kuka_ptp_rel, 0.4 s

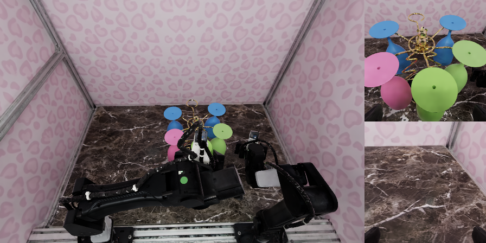R joints 2 89 19 48 21 1, 374 -343 95, 88 -30 -36, -28 -95 12, 94. L joints -85 102 114 -78 -61 -64, 183 -48 354, 88 -11 -46, -11 -99 3, 94. Camera -102 16 858, 64 -2 -77, -3 -100 0

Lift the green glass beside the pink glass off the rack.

L: PTP_REL {A1 -0.06, A2 1.36, A3 1.21, A4 -0.23, A5 -0.02, A6 -0.15}
